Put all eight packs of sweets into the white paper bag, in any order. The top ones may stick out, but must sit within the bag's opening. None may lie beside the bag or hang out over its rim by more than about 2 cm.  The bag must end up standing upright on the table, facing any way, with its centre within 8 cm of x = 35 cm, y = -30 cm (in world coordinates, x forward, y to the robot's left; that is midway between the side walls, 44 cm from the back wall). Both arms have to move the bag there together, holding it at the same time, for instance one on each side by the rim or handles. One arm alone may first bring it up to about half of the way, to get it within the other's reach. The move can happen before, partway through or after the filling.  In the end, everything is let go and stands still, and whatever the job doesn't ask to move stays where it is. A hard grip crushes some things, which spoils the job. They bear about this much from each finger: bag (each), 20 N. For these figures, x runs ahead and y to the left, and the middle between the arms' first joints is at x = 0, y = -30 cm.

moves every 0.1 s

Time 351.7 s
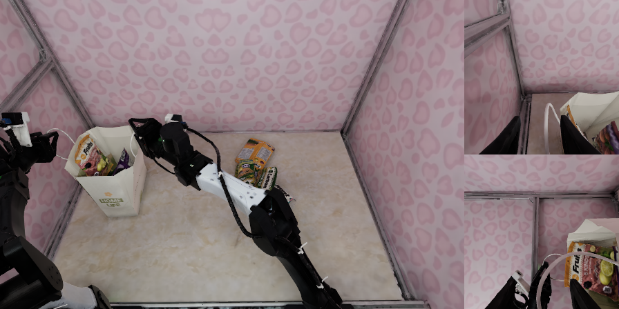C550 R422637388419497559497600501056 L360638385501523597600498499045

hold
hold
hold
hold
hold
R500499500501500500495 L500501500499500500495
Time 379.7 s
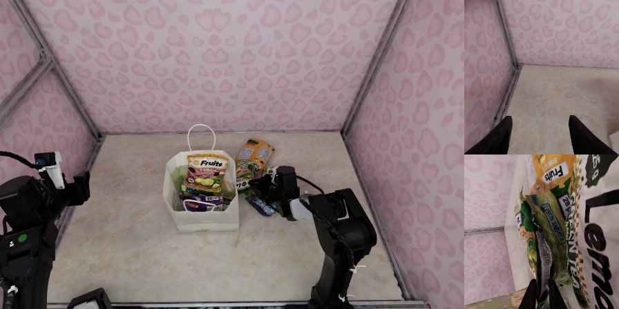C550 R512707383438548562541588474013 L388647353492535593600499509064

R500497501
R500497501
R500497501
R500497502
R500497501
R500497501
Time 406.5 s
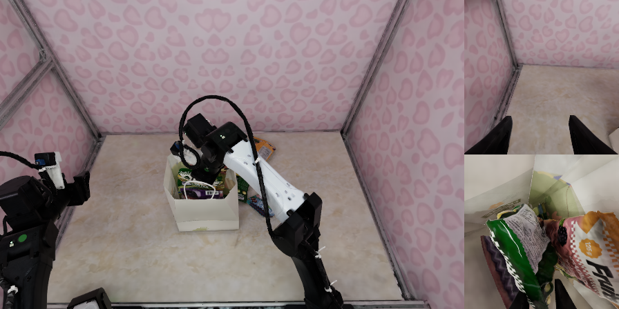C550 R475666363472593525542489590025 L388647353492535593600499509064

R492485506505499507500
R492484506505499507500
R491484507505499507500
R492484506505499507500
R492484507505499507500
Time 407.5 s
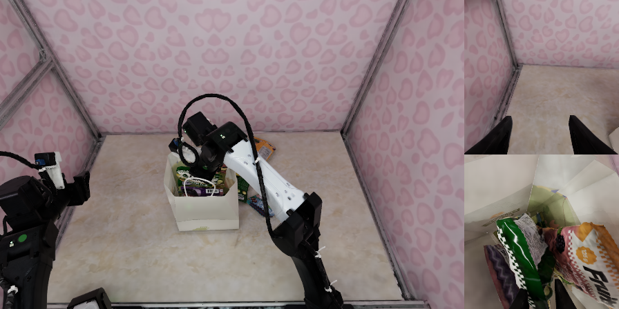C550 R473664366468591528543488590025 L388647353492535593600499509064

R501491498
R501492498
R502494498
R502498499
R502501499
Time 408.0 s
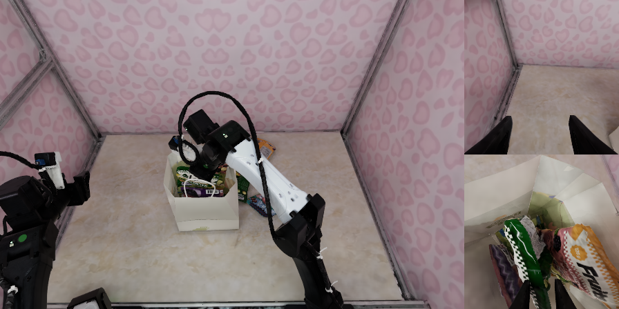C550 R473661365466589529542487590025 L388647353492535593600499509064

R501503500
R501504500
R501503500
R501503500
R501503500
R501504500
R501504500
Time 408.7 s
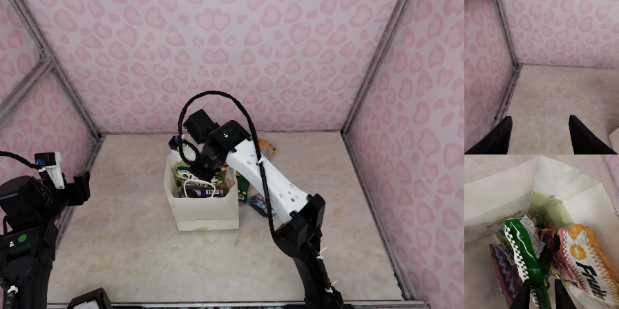C550 R473661365466589529542487590025 L388647353492535593600499509064

R501503493499500499510
R501501486499500499510
R502494482500501501506
R504486482501502504500
R507472488502505509500
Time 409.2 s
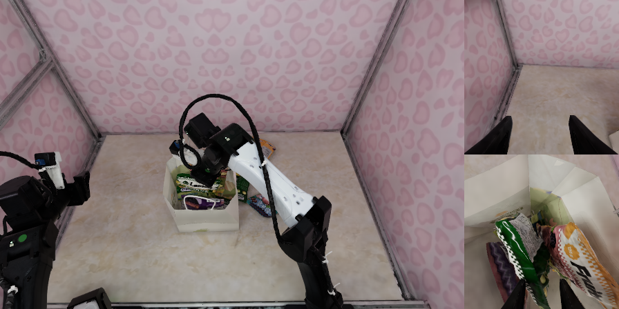C550 R475660360466590527542488590035 L388647353492535593600499509064

R508461494503506513500
R513455498502510517500
R518457497498512519500
R522468496495516520500
R524480495493518519500
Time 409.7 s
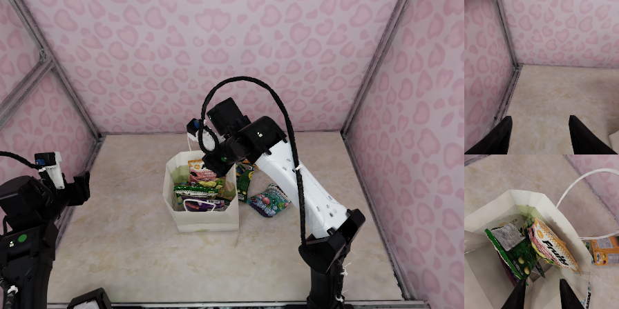C550 R484643360455581538558494582035 L388647353492535593600499509064

R523493496491519518500
R521498500492519518500
R521500503492520519500
R522500505493520520500
R522498505494520521500
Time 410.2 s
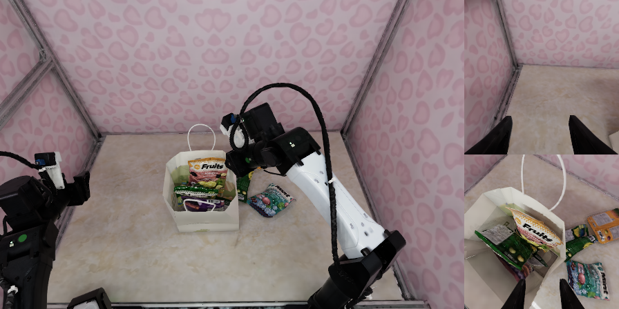C550 R498643359452575545577513562035 L388647353492535593600499509064

R523499505495520521500
R522502505495519521500
R521506505495519521500
R519512505495519521500
R516517505495519521500
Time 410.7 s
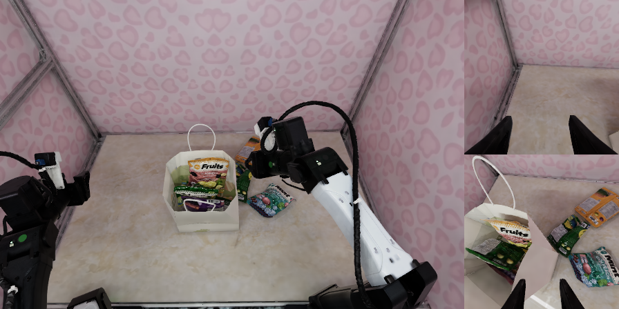C550 R512646360451568555587533537035 L388647353492535593600499509064

R514524506495519521500
R513527508495519521500
R511531509495519521500
R509533509496519521500
R503520507498513516500
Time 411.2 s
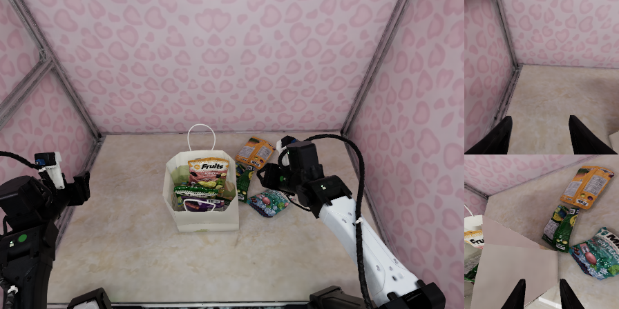C550 R520661360454564561585552510035 L388647353492535593600499509064

R502520506499513516500
R503522506499515517500
R504522503499512514500
R506527502497514515500
R507527503499515516500
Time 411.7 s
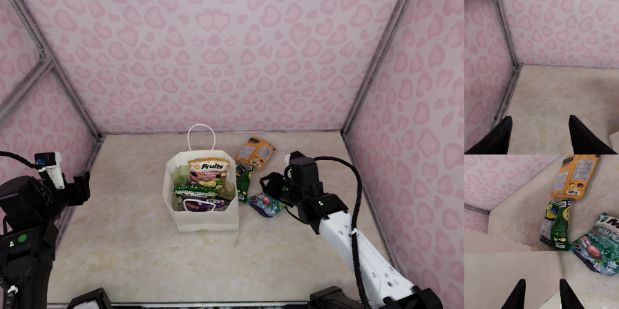C550 R522672359455560566576565494035 L388647353492535593600499509064

R506524502499513514500
R508526501498514514500
R510525502499516515500
R509523501500514513500
R511526499499515514500
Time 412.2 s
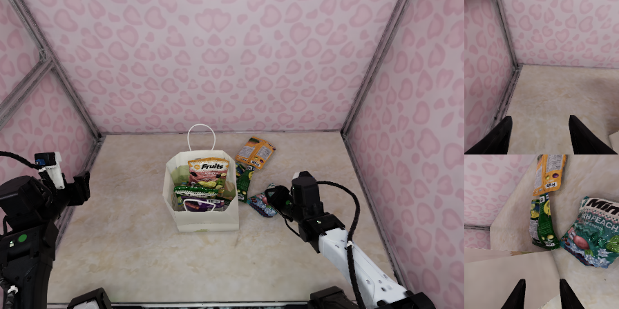C550 R526685357458557570563574477035 L388647353492535593600499509064

R513526500499516515500
R511522499500514513500
R512525497499515514500
R512526497500516515500
R511522497500514513500
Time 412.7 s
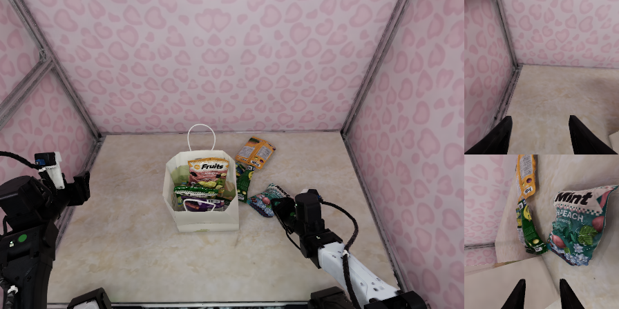C550 R531697354464555575546581463035 L388647353492535593600499509064

R512523495499514513500
R512520496500514513500
R512524494499514512500
R508518495499510509500
R507513496500509508500
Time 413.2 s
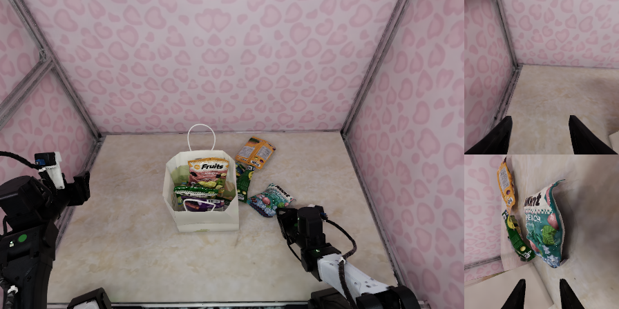C550 R535705351468553579530584455035 L388647353492535593600499509064

R507511497501508507500
R508515494500508507500
R507516493499507506500
R506512494499506505500
R505510495500505504500
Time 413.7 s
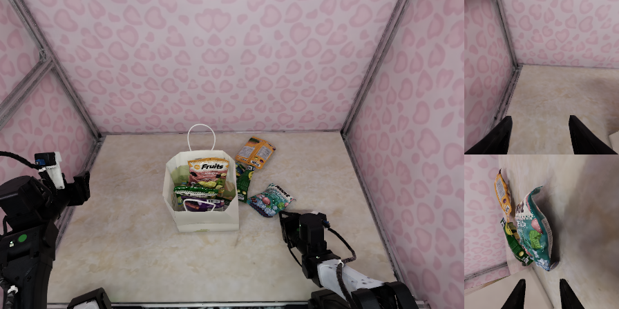C550 R537708350471551581520586453036 L388647353492535593600499509064

R505511495499505504500
R505513493498505504500
R504512493498504503500
R503509495499503502500
R502508496
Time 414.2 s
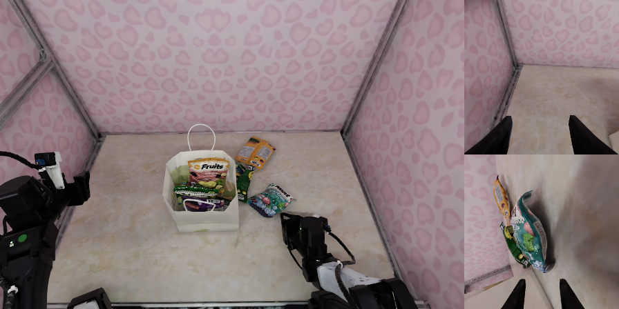C550 R538710349473550582515586452035 L388647353492535593600499509064

R502507496
R502508495
R502508495
R501507496
R501503498
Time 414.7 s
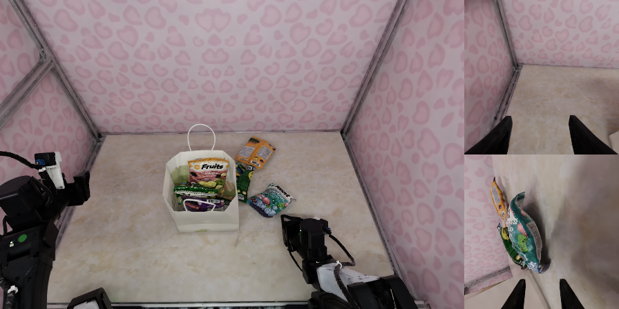C550 R539712348473551582514586451036 L388647353492535593600499509064

hold
hold
hold
hold
R497504507
R495508513500501500500
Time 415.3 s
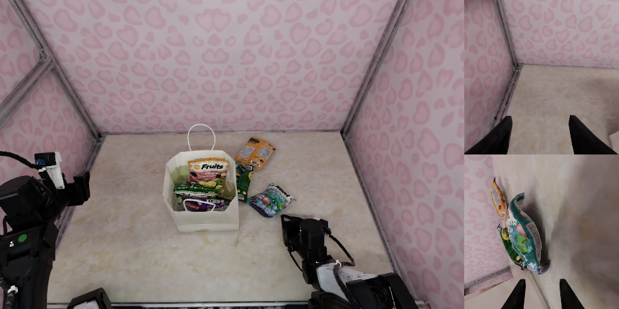C550 R539713348474552581514585450036 L388647353492535593600499509064

R493507521
R492498526504501501500
R492492526505501501500
R492492522504500501500
R493493519503500501500
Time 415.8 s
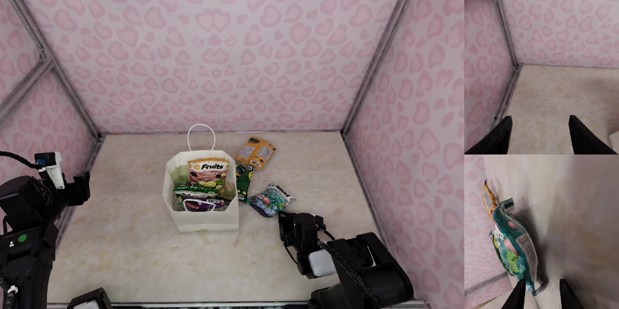C550 R538717355476553581514585448035 L388647353492535593600499509064

R493493517503500501500
R494494515
R494494515
R494494515
R494495514
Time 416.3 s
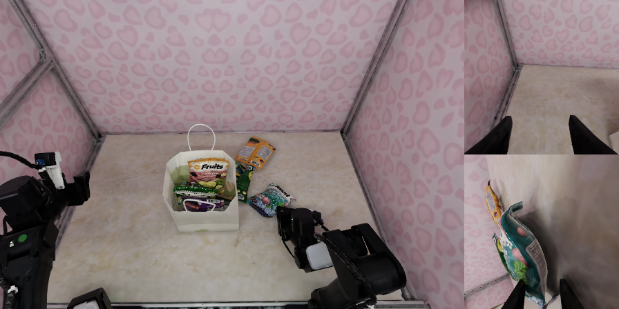C550 R537716359476552582513585449035 L388647353492535593600499509064

R495496510
R495496507
R496496506
R496495506
R496496506
R496496506
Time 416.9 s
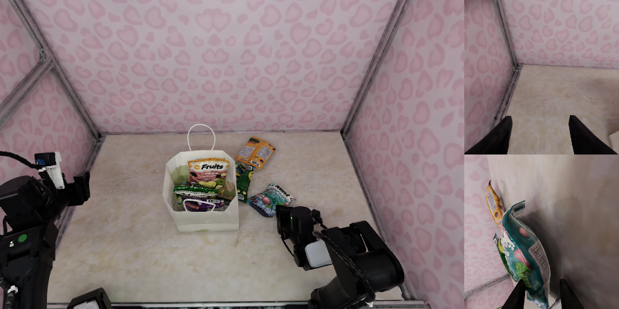C550 R536716360476552582513586450035 L388647353492535593600499509064

R496497505
R498498503
hold
hold
hold
R500499500500500500495
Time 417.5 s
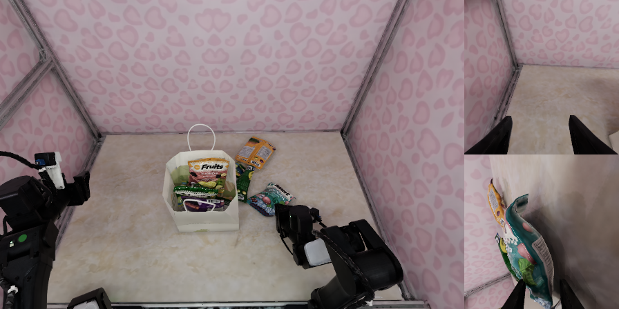C550 R535715361475551582513586450035 L388647353492535593600499509064

R500499500500500500495
R500499500500500500494
R500500500500500500494
R500500499500500500494
R500500500500500500494
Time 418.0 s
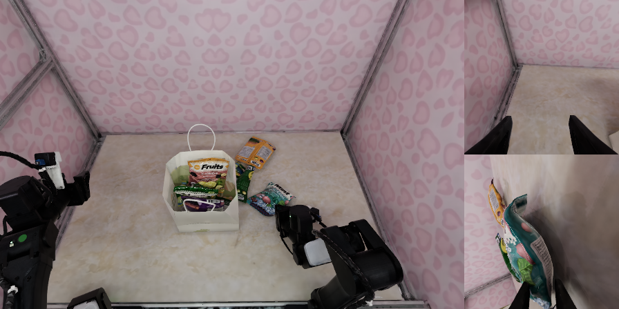C550 R535715361475551582513586451025 L388647353492535593600499509064

R500500499500500500494
R500500499500500500494
R500500499500500500494
R500500500500500500494
R500500500500500500494
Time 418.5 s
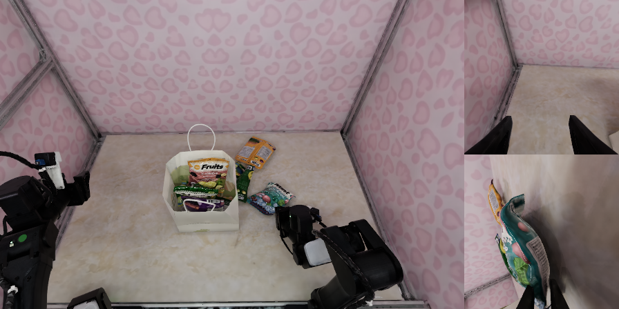C550 R535715361475551582513586450015 L388647353492535593600499509064

R500500499500500500494
R500500500500500500495
hold
hold
hold
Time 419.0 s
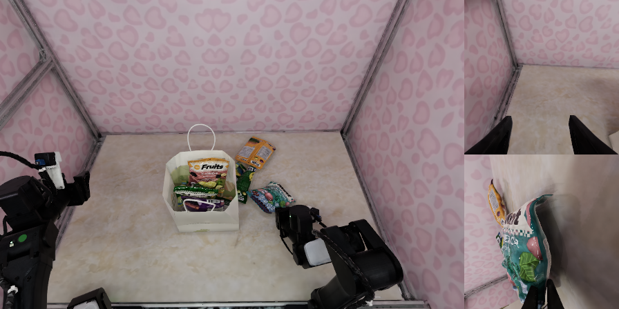C550 R535715361475551582513586450009 L388647353492535593600499509064

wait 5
R501487497
R501475495
R502463493
R502459494
R503459497500497495500
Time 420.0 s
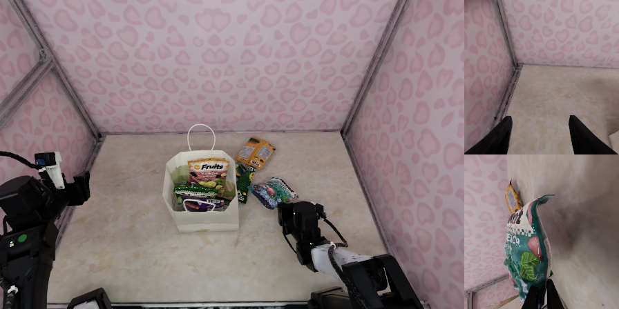C550 R536702360475548584512588454009 L388647353492535593600499509064

R504460498500494491500
R505458500501491486500
R505456502503488482500
R503470501502489486500
R501485500500492490500
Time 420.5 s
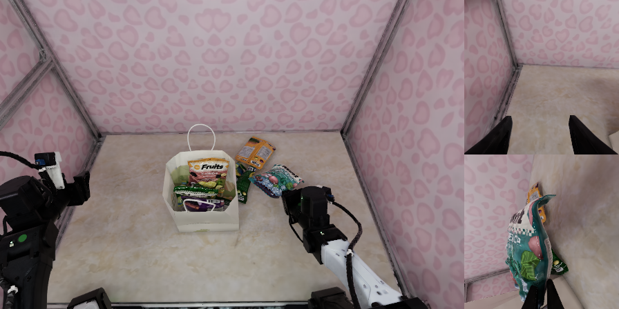C550 R538687361476548584528587458009 L388647353492535593600499509064

R499498497499494495500
R498498498500496497500
R498492502502497499500
R498490503503497499500
R499489504503498500500
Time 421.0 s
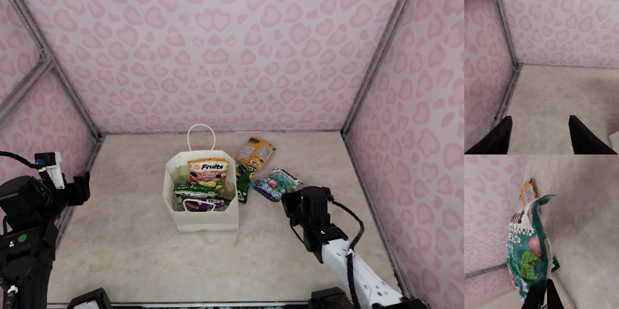C550 R538688360474552581533584456009 L388647353492535593600499509064

R499490504504499500500
R499492503
R499495502
R499495502
R499495502
R499496501
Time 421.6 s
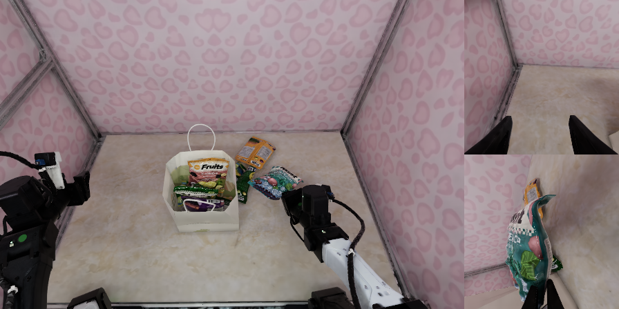C550 R538687360474551582533585459009 L388647353492535593600499509064

R500497501
hold
hold
hold
hold
R502484502501495495500
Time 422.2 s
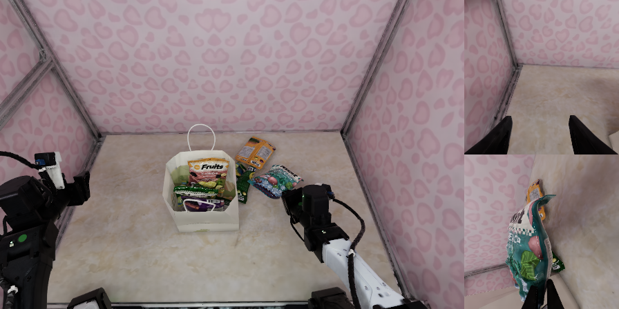C550 R538686361474549583533585460009 L388647353492535593600499509064

R503467504504490490500
R502452504506485485500
R500450501506483482500
R496458496504481481500
R495467492501480480500
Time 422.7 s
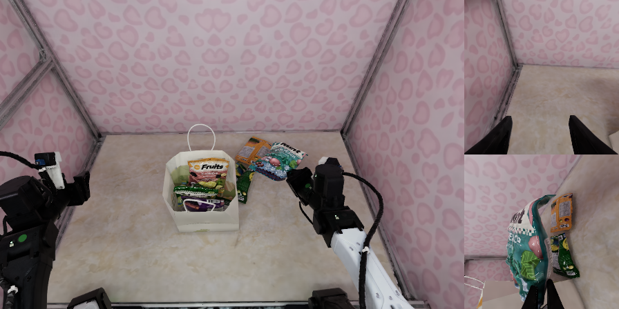C550 R539662365469541586552583479009 L388647353492535593600499509064

R495471490500480480500
R494471491500479480500
R491472491500479480500
R489474491499479481500
R486475489500478482500
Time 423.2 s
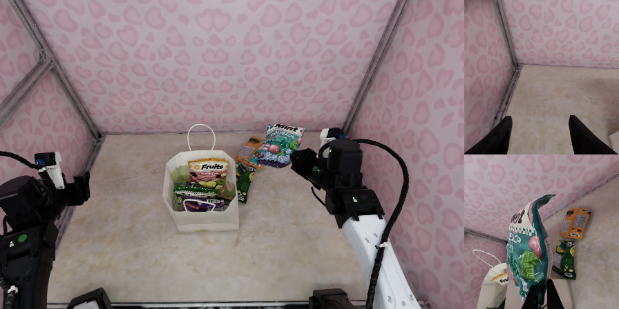C550 R538640365460540583573569501009 L388647353492535593600499509064

R485476489500478483500
R480480488500478483500
R476483488500477484500
R469490488499477484500
R463494488498476485500
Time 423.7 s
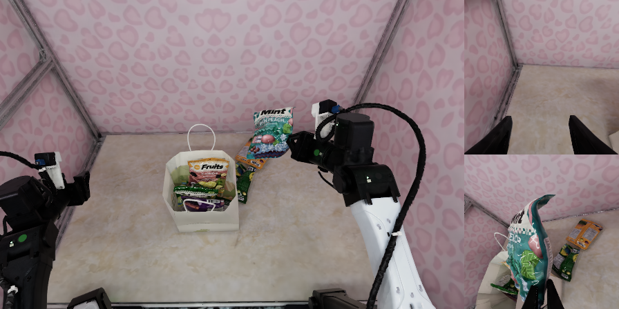C550 R531624363450541576582551527009 L388647353492535593600499509064

R459500489498476485500
R459504490498477485500
R460508490498477485500
R460509490498478484500
R462512490499478484500
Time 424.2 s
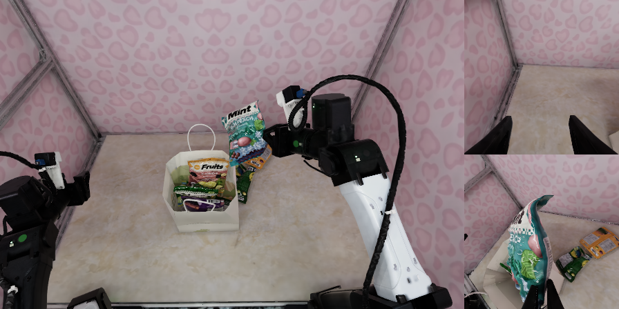C550 R515617361437546562578534553009 L388647353492535593600499509064

R463514489499479484500
R465517490500480483500
R465517491500480483500
R465518491501480483500
R466519490501480483500
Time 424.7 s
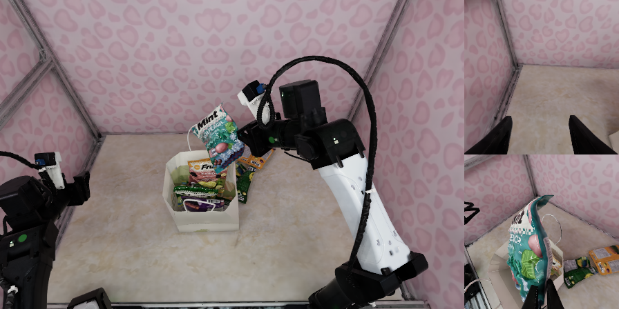C550 R499615359430552549564516575009 L388647353492535593600499509064

R466521486501479483500
R467523483501479482500
R473534481499480480500
R479544481497481478500
R487557485494483476500
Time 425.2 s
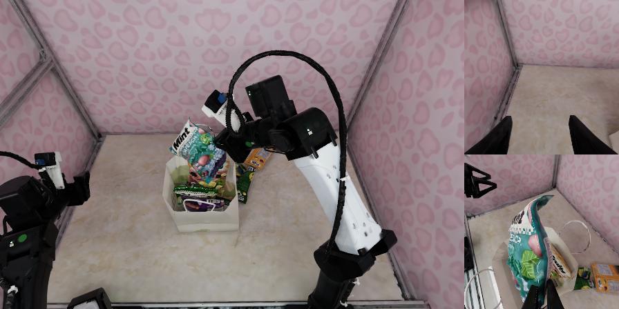C550 R486618354429561536544498590009 L388647353492535593600499509064

R491563488494485474500
R493567490495487472500
R493565490496489472500
R496555492495492478500
R499551494495495479500
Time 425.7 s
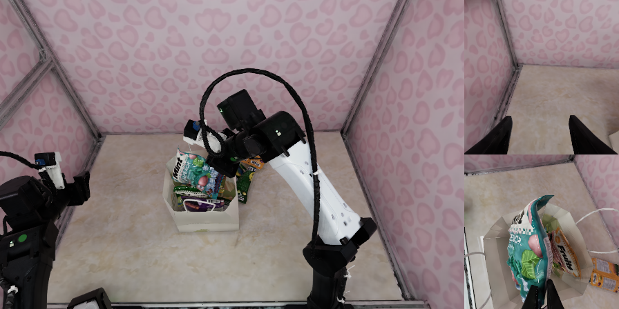C550 R482633352442576528529487595009 L388647353492535593600499509064

R501547496495497481500
R499545495495497482500
R499542494494497484500
R501540495493498485500
R502538495493499486500
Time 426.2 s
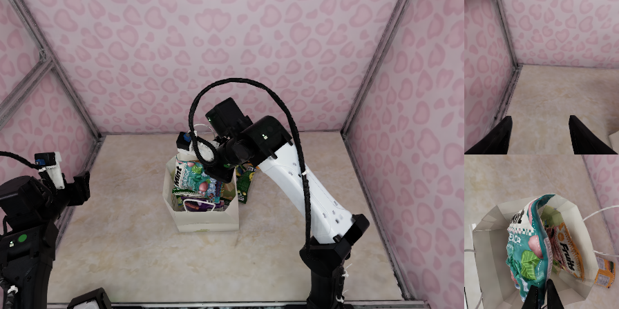C550 R480639351450581529524481595009 L388647353492535593600499509064

R503540495493499486500
R502541495492499486500
R503540494492499486500
R503539494492499486500
R503541494492499485500
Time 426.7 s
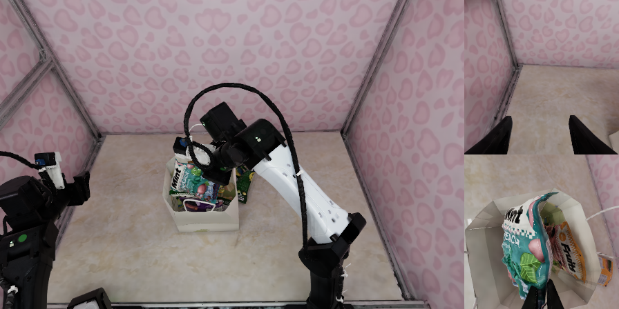C550 R479642352453583530523478595009 L388647353492535593600499509064

R504539494491499486500
R505535494492500488500
R507532493492500489500
R507530492492500489500
R507526492492500490500
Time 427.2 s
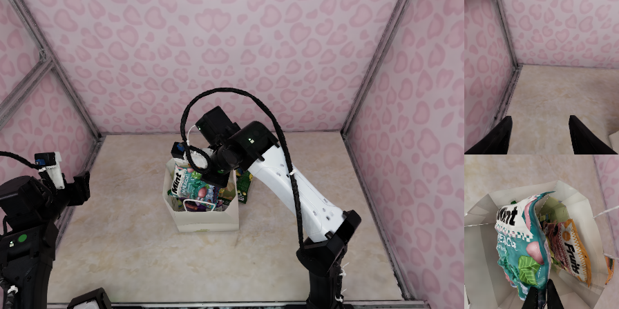C550 R479646352457585530521478595009 L388647353492535593600499509064

R506524492492500491500
R506521493493500492500
R504516495494500495500
R503509496496500497500
R502504498
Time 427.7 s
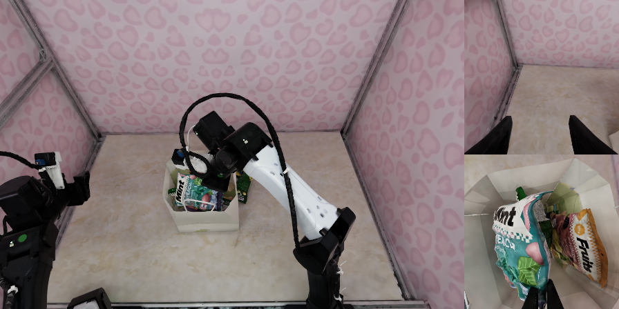C550 R480651350463590524520482596009 L388647353492535593600499509064

R501502499
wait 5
R500501498
hold
hold
R499505498
R498508498
R498510497
R500503497
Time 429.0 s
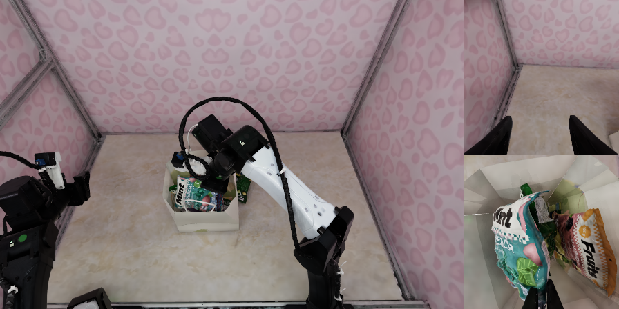C550 R480654350464590523519483597009 L388647353492535593600499509064

R502502495
R501504495
R501507495
R501508494
R501507494
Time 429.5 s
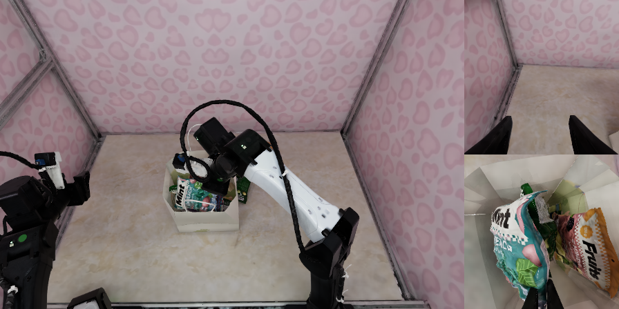C550 R480656350462589525520482596009 L388647353492535593600499509064

R501506494
R501505494
R502504494
R502503495
R503502495
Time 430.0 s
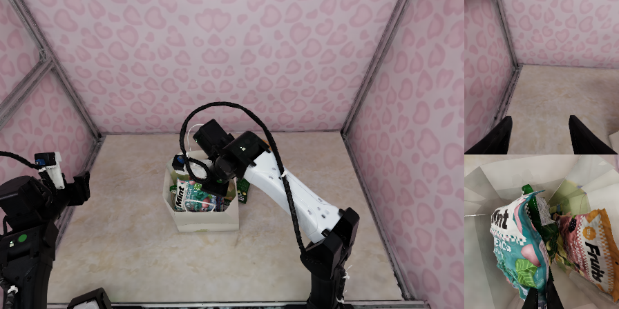C550 R479656350462589525519481596009 L388647353492535593600499509064

R502501496
R503501497
R502501497
R502501497
R502501498
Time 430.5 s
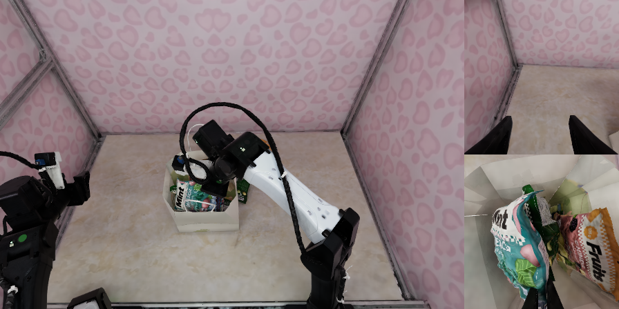C550 R479657350462589525520482596009 L388647353492535593600499509064

R502501498
R502501498
R502500499
hold
hold
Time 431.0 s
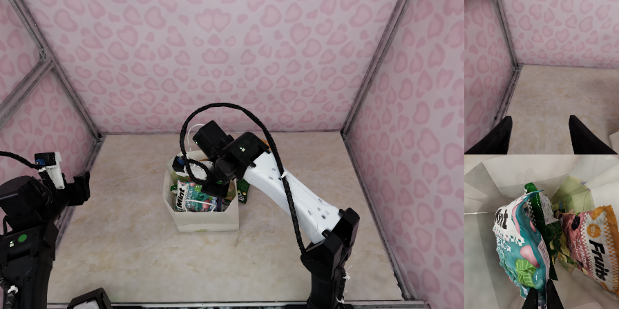C550 R480657349463590524520483596009 L388647353492535593600499509064

hold
hold
R499498502
R498498503
R498498503
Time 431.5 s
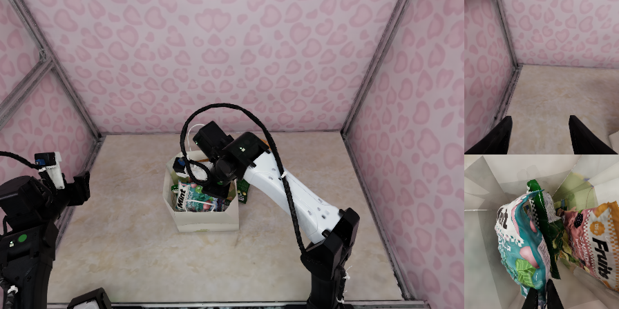C550 R480657348464591523520484597009 L388647353492535593600499509064

R498497503502500501517
R498498503502500501517
R497496505503500502510
R495495507504500503500
R494494508505500503500
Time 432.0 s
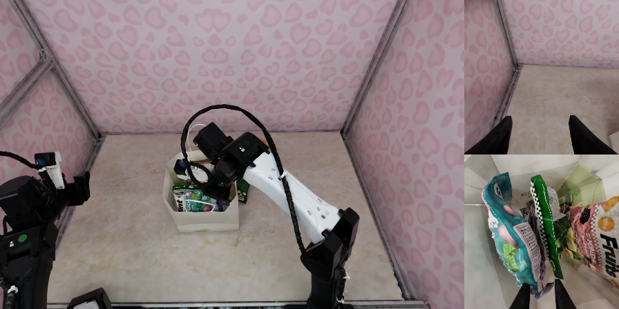C550 R481659347466592520520486597025 L388647353492535593600499509064

R495494507504500503500
R496494506504500503500
R497495505503500502500
R499496504
R500496502
